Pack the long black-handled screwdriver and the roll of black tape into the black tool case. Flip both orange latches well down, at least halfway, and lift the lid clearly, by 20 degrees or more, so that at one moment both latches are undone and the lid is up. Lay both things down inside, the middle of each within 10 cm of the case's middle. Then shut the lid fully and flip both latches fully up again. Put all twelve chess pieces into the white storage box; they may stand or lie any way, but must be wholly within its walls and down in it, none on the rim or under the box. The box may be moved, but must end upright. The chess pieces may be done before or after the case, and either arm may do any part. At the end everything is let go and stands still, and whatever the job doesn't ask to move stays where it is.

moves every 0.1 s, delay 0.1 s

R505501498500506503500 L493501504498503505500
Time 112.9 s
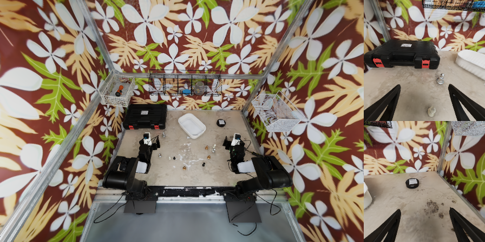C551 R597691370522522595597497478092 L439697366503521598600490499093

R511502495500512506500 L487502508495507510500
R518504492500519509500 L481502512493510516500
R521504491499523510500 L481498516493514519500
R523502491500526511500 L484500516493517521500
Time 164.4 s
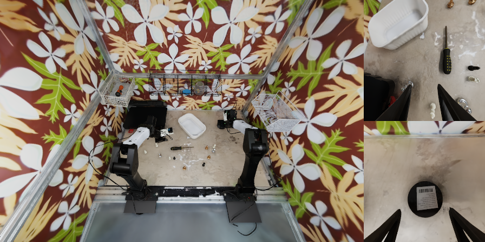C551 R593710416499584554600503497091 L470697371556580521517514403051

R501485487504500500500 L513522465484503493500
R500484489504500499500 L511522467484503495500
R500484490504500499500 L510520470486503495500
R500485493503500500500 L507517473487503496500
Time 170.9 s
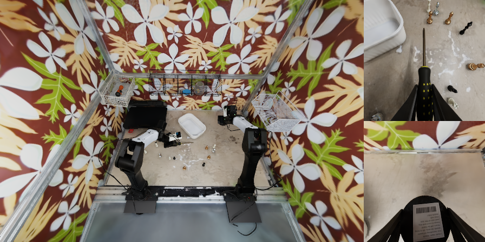C551 R592702424499582558600503498081 L486704362564577503512494401028

R501505500 L500502500
R501505500 L500502500
R501505499 L500502500
R500505499 L500502500
R500505499 L485502505502497502490
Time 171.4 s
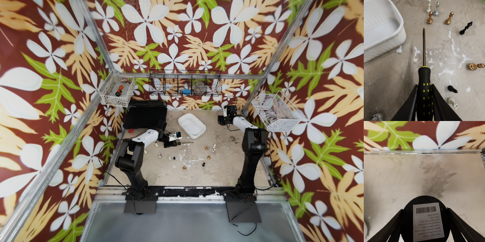C551 R592702424499582558600503498081 L486704362564577503512494401028

R501505499 L471501510504494503490
R501505499 L472501509504495503490
R501505499 L468500508506494504490
R500504499 L466498509507495505490
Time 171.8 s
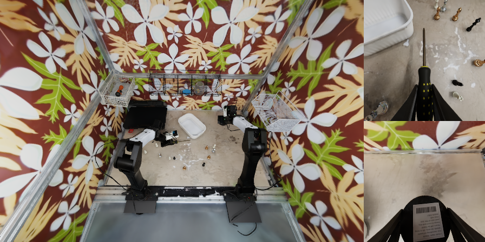C551 R592703424499582557600503498081 L478704366563577509519497402028

R500502500 L461498510508493505490
L456499513509492506490
L456500512508492507490
L458500512508493507490
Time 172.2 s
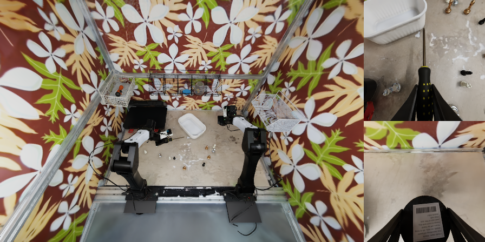C551 R592704424499582557600503498081 L465703369560578521528504404028

L457499514509493507490
L456499514509493507490
L456499513509493507490
L457499513509493507490
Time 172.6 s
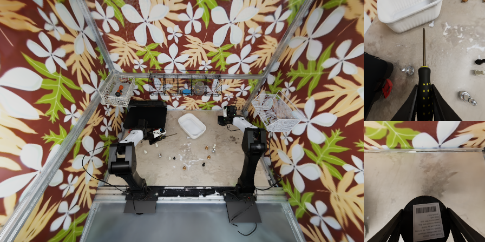C551 R592704424499582557600503498081 L451702374554578532537512408028

L457499513509493507490
R491492493500497500490 L457499514509492507490
R483484486500494500490 L456499514508492507490
R473479478500491500490 L456500515508492507490
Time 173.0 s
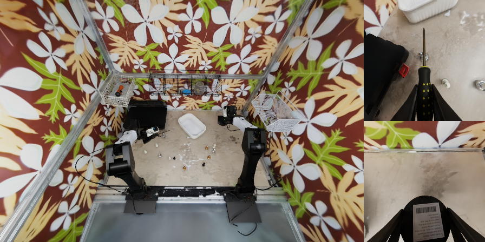C551 R590704423498583556600503499081 L436700378547576545546522414028

R464474470500489500490 L456500516508492507490
R459471467501487500490 L455501518508492507490
R459473467502486500490 L455502519508491507490
R460481466501486500490 L454500522508491507490
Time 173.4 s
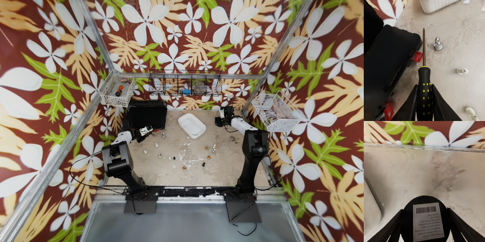C551 R580698416493582556600502509081 L425700381541574553552528420028

R461488464501487500490 L454498524509491507490
R461491465501487501490 L455498529510491507490
R460490466502487501490 L457498532510490508490
R460487470503488501490 L463500538507492507490
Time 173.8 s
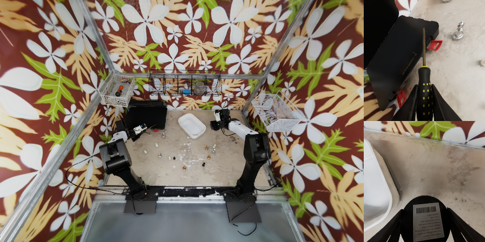C551 R568699406487584553598502520081 L412700386533571562558537427028

R460486470504488501490 L468500543505494505490
R461486470504488501490 L476501548504495504490
R463488469503488501490 L483504547502496503490
R463488469503489501490 L490507546500496502490
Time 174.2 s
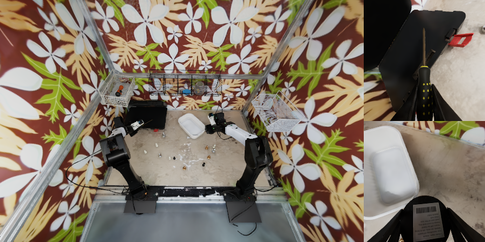C551 R554698397481584551595502532081 L405700399529569566559542431028

R463489469503489501490 L495508547500497502490
R463490468503489501490 L499509546499497501490
R465490469503489502490 L499510545498497501490
R466491469503490502490 L498512544497497500490
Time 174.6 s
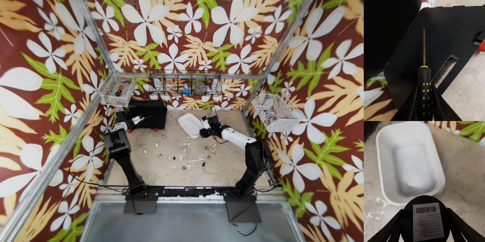C551 R541698388474584548590503544081 L404701414528568568558544432028

R466491469503490502490 L497513543497497500490
R465493469503490502490 L498516540496497500490
R465495469502489502490 L500518538496496500490
R467500470502490502490 L500521530495496500490
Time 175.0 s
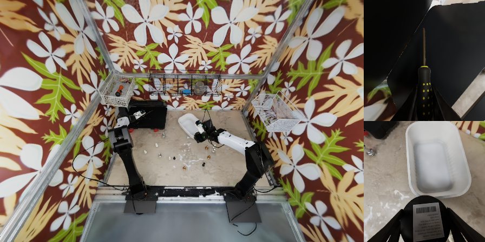C551 R528698379468583545584503555081 L403702429528567569558545432028

R469504471502491501490 L501523523495497500490
R471511473502491501490 L500525516496497501490
R472517475502491502490 L499525513496497501490
R479527481502493502490 L500520508497497501490
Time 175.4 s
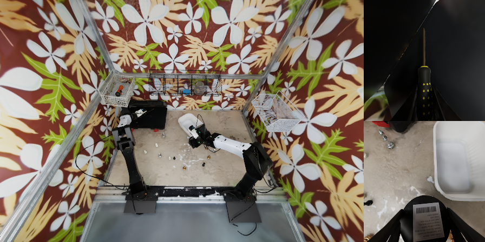C551 R516702369462583541576503565081 L403708435528569567559543431028

R484537486501496501490 L500513506498497501490
R491541492 L501508504498497501518
R494537496 L501506504499497501518
R496527499503500502490 L500506504499497502516
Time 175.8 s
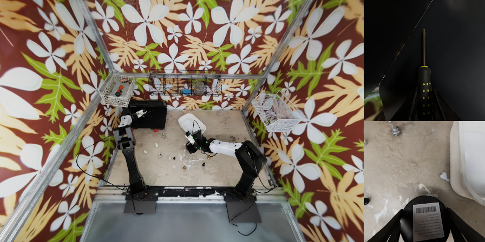C551 R514716367462584539575503567081 L403709435528569567559542432044

R496519500503500502490 L500507504499498502500
R497510500503499502490 L500499497497494500500
R498505498 L499490490495489497500
R500505495500499501514 L499486476494487496500
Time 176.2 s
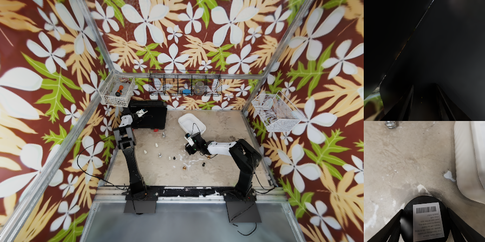C551 R513718368460582541575503567081 L403710435526570566562541433044

R501505495500499500512 L499480464495487495500
R501505494500499500511 L498470460498488497500
R502506493 L497469460500488497500
R504496492498499498500 L495473460500488498500
